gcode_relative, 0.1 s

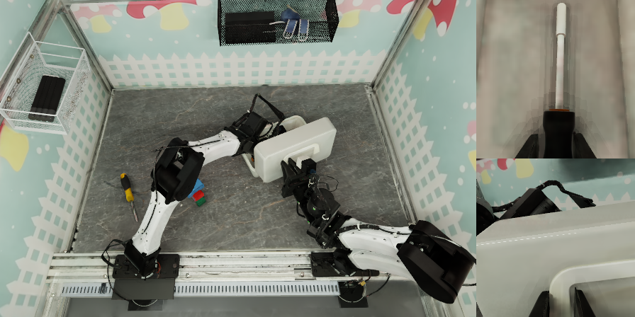R 262 -132 177, 93 37 -2, 36 -92 -13, 19. L 393 -95 21, 22 -53 -82, -91 -41 2, 26. Camera -165 4 948, 50 1 -86, -1 -100 -2

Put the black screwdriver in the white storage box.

T1 G91 G1 X0.0 Y0.0 Z0.0 A0.0 B0.0 C0.0 S0.0
T2 G91 G1 X0.0 Y0.0 Z0.0 A-0.1 B-0.1 C0.0 S0.0
